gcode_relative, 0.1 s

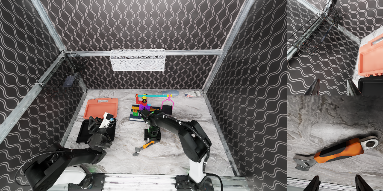R 219 -63 62, -24 12 -96, 0 -99 -12, 54. L 295 285 220, 81 59 8, 38 -42 -83, 43. Camera -82 -44 870, 66 4 -75, 3 -100 -3

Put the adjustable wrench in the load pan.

T1 G91 G1 X0.6 Y-1.3 Z0.1 A1.8 B-0.2 C3.6 S54.3
